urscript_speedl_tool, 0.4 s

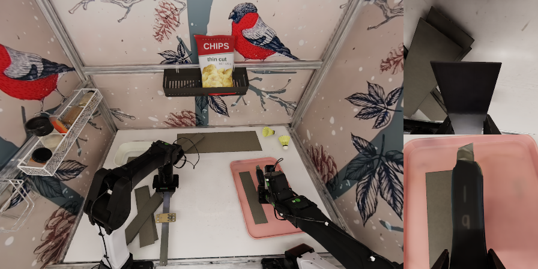R 269 727 340, 2 78 63, 100 -2 -1, 35. L -157 730 321, -8 96 -26, 99 10 8, 27. Camera 811, -1 73 68, 100 1 0

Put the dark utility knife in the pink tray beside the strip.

speedl(in_tool([-0.066, 0.073, 0.037, 0.02, -0.01, -0.02]), a=5) # right
rq_move(203) # right
speedl(in_tool([-0.020, 0.170, 0.014, 0.05, 0.01, 0.15]), a=5) # left
rq_move(217) # left
